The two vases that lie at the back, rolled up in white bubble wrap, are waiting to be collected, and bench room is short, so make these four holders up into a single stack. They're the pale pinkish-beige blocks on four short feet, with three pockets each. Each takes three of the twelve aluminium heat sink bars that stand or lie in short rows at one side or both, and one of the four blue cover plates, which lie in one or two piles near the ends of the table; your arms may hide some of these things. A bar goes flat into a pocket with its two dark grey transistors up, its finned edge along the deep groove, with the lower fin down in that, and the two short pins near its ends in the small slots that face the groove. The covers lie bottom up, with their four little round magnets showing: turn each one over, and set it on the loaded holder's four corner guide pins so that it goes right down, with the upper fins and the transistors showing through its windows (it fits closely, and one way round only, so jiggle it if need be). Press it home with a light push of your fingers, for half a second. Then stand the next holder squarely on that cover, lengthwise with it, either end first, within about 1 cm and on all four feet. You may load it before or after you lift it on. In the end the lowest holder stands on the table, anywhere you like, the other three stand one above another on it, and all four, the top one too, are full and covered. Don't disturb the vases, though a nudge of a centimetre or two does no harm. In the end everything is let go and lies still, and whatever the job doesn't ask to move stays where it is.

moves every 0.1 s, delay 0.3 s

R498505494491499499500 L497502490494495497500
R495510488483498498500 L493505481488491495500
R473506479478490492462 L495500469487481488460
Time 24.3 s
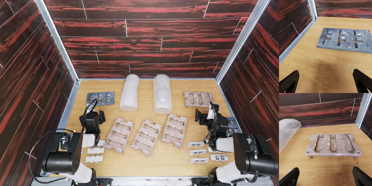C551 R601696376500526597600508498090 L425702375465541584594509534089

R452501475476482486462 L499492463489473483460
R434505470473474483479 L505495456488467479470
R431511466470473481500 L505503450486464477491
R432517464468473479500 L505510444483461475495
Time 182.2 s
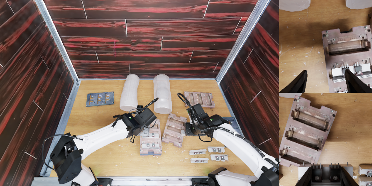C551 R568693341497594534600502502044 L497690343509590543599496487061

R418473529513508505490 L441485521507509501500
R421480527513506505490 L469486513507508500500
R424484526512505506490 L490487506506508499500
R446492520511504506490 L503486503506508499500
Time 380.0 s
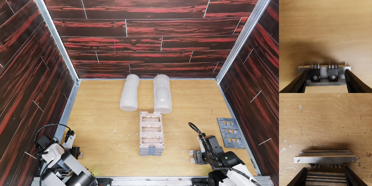C551 R585717314496593537600501508062 L407718318502595532600499496061

R495490529505498500500 L500504499
R495486527507498501500 L500504499
R495482526507497501500 L500503499
R496480524507497501500
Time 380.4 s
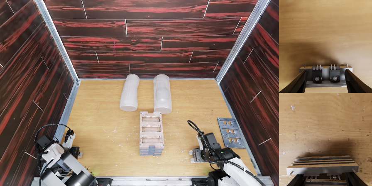C551 R586719317498595533600500506062 L407718318501595532600500496061

R496479523507497501500
R496480521506498501500
R497484515505498500500
R497489514504498500500
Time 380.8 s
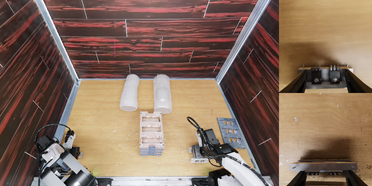C551 R585717321498594534600500506062 L407719318502595532600499496061

R498493514504498500500
R498495516504498500500
R498493515505498500500
R497492513505498500500
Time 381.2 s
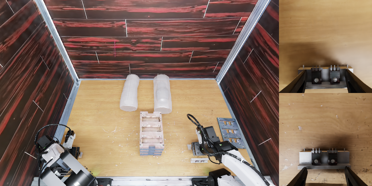C551 R585716324498594535600500506062 L407719318502595532600499496061

R497491511505498500500
R498491511505498500500
R498490511505498500500
R498490511505498500500
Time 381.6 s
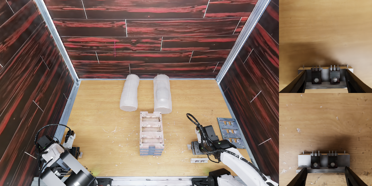C551 R585717325498594534600500506062 L407719318502595532600499496061

R497491511505498500500
R498493507503499500500
R500497502
hold
R501501498
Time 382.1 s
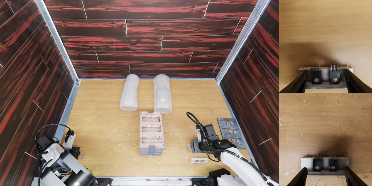C551 R584715327497592538600500507062 L407719318502595532600499496061

R501502497
R501501497
R501501498
R501502497
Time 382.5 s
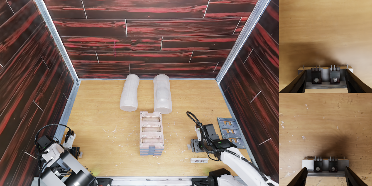C551 R584714328497592539600500508062 L407719318502595532600499496061

R501502498
R500501498
hold
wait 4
R500504502
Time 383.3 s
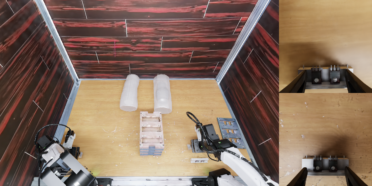C551 R584714328497592538600500508062 L407719318502595532600499496061

R499506503
R499508505
R499509506
R499510505
R499512503
R500510501
R500508501
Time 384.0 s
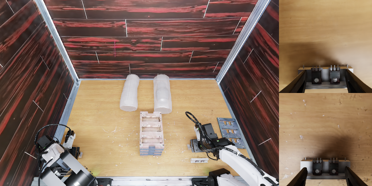C551 R584716328497593536600500508062 L407719318502595532600499496061

R500505501
R500505500
R500505499
R500505499
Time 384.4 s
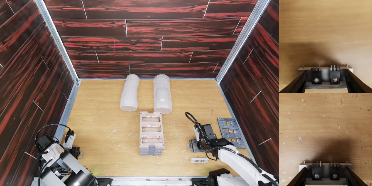C551 R584718329497593537600500508062 L407719318502595532600499496061

R500505498
R500503499
R501503498
R501503498
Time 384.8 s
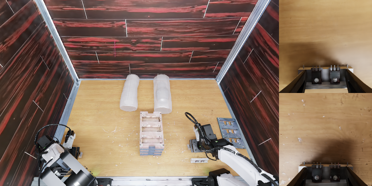C551 R584718329497593537600500508062 L407719318502595532600499496061

R500503498500500500460
R500503498500500500460
R502503498499500499460
R502503497499500499460
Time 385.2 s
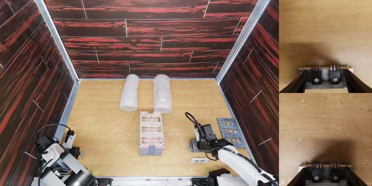C551 R584719329497593538600500508054 L407719318502595532600499496061

R502503497499500499460
R502502497499500499460
R504493490495501498490
R507483482491503497490
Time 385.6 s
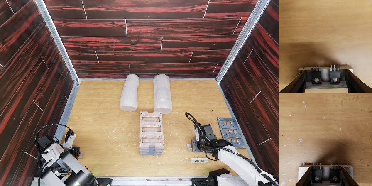C551 R584719330497592539600500508044 L407719318502595532600499496061

R504466482492506497490
R499450488495509498490
R484434495501509499490
R475427496503509499490
R467424493503508500490
R468424492503509499490
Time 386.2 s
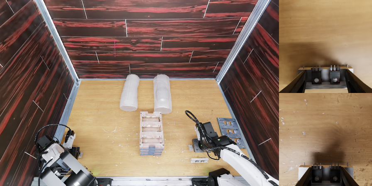C551 R583709327500594534600499505044 L407719318502595532600499496061

R468424494503510500490
R468424496504511500490
R458432498506512502490
R448439498508511503490
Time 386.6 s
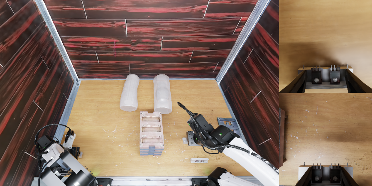C551 R568685327497592540600501506044 L407719318502595532600499496061

R439458495509510503490
R433471495509510503490
R432482495509509503490
R431484497509508505490
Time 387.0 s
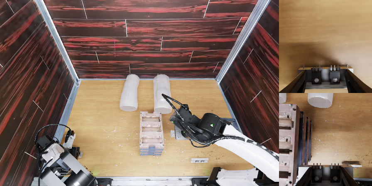C551 R548665327495589545600504505044 L407719318502595532600499496061

R446489500508507505490
R461495500507505505490
R484501502505504503490
R495502502505503502490
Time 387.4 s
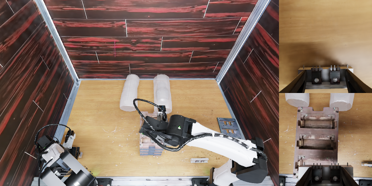C551 R522662323493587549600506503044 L407719318502595532600499496061

R502503503504503501490
R506504502504502500490
R505498502504502501490
R503491503504501502490
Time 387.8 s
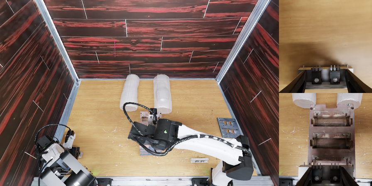C551 R515666322494586551600507501044 L407719318502595532600499496061

R502485503504501503490
R503485504504501503490
R503485503504501503490
R503485503504501503490
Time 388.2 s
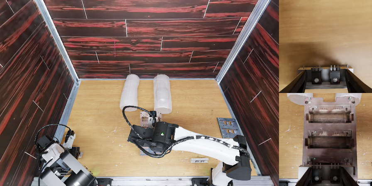C551 R515670322496586551600504500044 L407719318502595532600499496061

R503486503504501503490
R502488502503501502490
R501492501
R500496500
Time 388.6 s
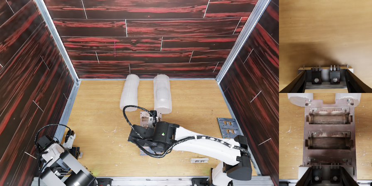C551 R516668323496585552600505500044 L407719318502595532600499496061

hold
R502502499
R501502500
hold
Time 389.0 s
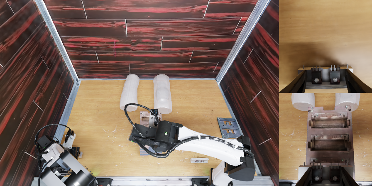C551 R516666323494584554600508500044 L407719318502595532600499496061

hold
R499508499
R498513498
R498514498
R498515499
R497514500
